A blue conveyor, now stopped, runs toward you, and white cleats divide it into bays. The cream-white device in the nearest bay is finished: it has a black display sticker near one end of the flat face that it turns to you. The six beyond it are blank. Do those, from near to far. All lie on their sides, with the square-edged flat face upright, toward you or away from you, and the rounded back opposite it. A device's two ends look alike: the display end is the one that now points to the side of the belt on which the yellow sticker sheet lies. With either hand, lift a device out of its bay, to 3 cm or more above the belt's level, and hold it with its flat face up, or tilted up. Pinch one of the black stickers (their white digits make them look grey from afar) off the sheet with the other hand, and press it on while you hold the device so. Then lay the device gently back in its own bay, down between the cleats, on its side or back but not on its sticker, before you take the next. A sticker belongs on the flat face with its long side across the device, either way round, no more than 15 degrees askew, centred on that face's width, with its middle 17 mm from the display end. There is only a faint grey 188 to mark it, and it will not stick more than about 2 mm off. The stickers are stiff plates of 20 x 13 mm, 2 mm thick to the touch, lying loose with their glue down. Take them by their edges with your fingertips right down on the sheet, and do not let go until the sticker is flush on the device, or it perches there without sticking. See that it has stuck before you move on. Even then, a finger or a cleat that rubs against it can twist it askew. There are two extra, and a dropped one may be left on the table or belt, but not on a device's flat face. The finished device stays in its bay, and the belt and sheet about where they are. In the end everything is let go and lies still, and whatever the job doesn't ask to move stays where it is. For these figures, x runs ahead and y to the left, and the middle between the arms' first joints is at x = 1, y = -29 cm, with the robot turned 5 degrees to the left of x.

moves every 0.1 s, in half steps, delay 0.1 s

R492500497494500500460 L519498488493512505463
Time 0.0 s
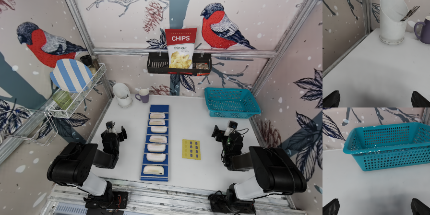C547 R588674366519522596597507479089 L416677371475525594597500526090

R483500494488498503460 L538494476489526509463
R468496491477498503460 L571488456479548517480
R455492490471498503475 L595488442471564525500
R447496487461500505484 L613502428461576531500
R447510481453502506500 L618524419450582536500
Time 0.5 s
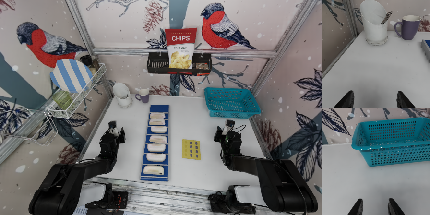C547 R582672365515530594598506482028 L426670365493527596600508505053

R446524473442504506500 L620536414443584541500
R444530464435504505500 L622530413443586541500
R438528458429504505500 L622524407445588540500
R435522451426504504500 L615520401447588539500
R426520446422504504500 L612514398449588538500
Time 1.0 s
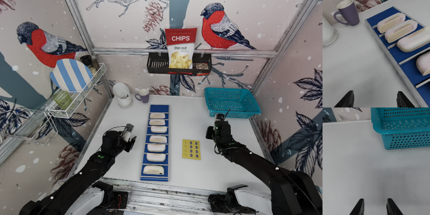C547 R567670363509557581599506485027 L450669352532553578584523450053

R423526439415504502500 L609510397451588539500
R423544432408502503500 L607504396453586539500
R423556428404502503500 L602500396454586536500
R450590430402500503500 L588520404456584535500
R476614436401498506500 L576542411458584534500
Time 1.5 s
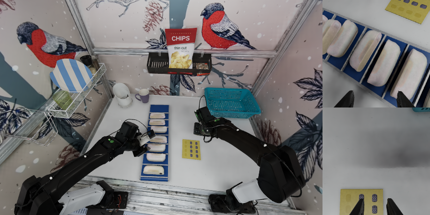C547 R548673359504589546599503486027 L474668335549580535537518409053

R498608442414498507500 L539562432462572529500
R503584455429498507500 L513564452468560522500
R500538468457496507500 L499534470480538510500
R495506478476496505500 L500508483490524502500
R497492482488496503500 L504488490497514497500
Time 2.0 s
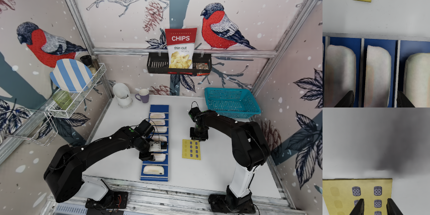C547 R546691354500600504599500485027 L481680326540592500499501400053

R499492487492496501500 L504484494498508494500
R501492491494498500500 L504486494496504495500
R503492492493498499500 L504488494496502495500
R502494495 L503488497
R502498495 L501492497
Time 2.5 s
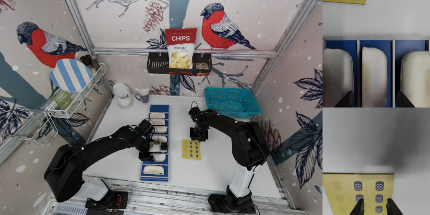C547 R546690353499600501599501486027 L481680325541591498495500400053

R504504494 L500494500
R502506495 L500496500
R501506497
R502504499
hold
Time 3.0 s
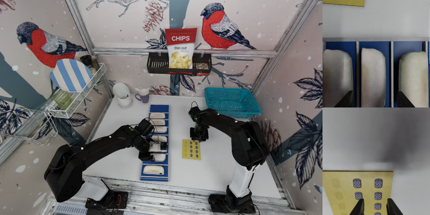C547 R546690352500600499599500487027 L481679325542591497495499400053

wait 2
R505518502 L505512502500502500500
R510536503501502502500 L510526503
R507542501 L508538503
R504542498 L507550501
R498526501 L500558496
R497514503 L500558494
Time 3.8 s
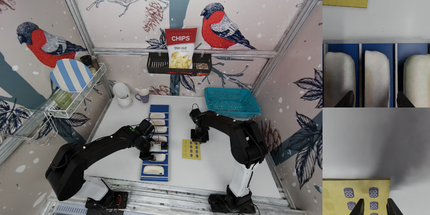C547 R548695352500600498599500485027 L482681326543590498495500400053

R498510501 L502550495
R499508498 L503544497
R499506498 L502536495
L500530494
R498508501 L498526490
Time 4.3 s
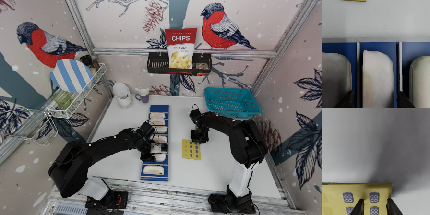C547 R548696352499600499599500485027 L483686327543590498495501400053

R499516498 L496526491
R501514497 L495528489495502504500
R501510497 L495528489495502504500
R500504500 L495522489
L498512494
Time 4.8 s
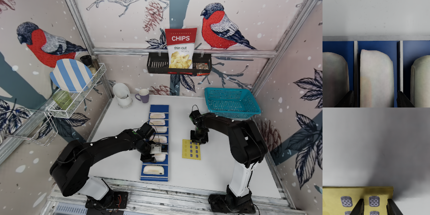C547 R548698352499600500599501486027 L482688326542591497495499400053

hold
hold
hold
hold
hold
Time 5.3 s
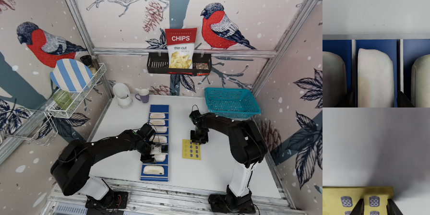C547 R548698352499600500599501486027 L482689326542591497494499400053

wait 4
R499502498499500498482 L499500498500500500474
R499502498499500498482 L499500498500500500474
R499502498499502498491 L500500500500500500486
R500500500 L500500500500500500489
L500500500500500500489
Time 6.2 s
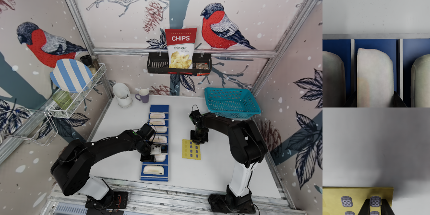C547 R548698352499600500599501486012 L482689326542591497494499400038

L500500500500500500489
R500484500 L500484500
R500468500 L500468500
R498438501506474509500 L500434500
R497410503511446517500 L501400502
R494384507519424525500 L507388508513510490490
R492362512524412531500 L505394507522518485490
R480360504527404534500 L506420498532534478490
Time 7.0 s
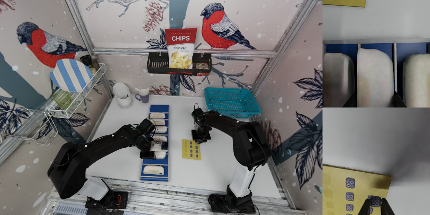C547 R548691351494600499600506507012 L483679326542591497492500400038

R467370488524400533500 L511436500541544473490
R451386466522398532500 L530452505550554464490
R441394455520398533500 L543468510555558460490
R435398451523398534500 L555474519558560457490
R426396446523396536500 L564468526563562453490
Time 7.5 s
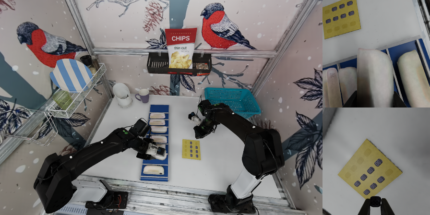C547 R544674350475597500578520560012 L484673324555584501466523409038

R423394443524396538500 L570458528565562448490
R424394440525398540500 L572450529567562447490
R426394440525398540500 L572448529567562447490
R428396434523398540500 L572448527567562447490
R427396433523398540500 L561456523558554452490
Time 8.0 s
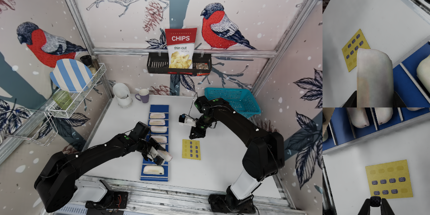C547 R532661343460591490526521594012 L494673326574567500447559439038

R430404429518400538500 L551456518550546458490
R432432428514400535500 L537458515537530468490
R433454426512400534500 L525460514525518477490
R446488427507428527500 L514466514517510482490
R458510433504456520500 L509472511510506487490
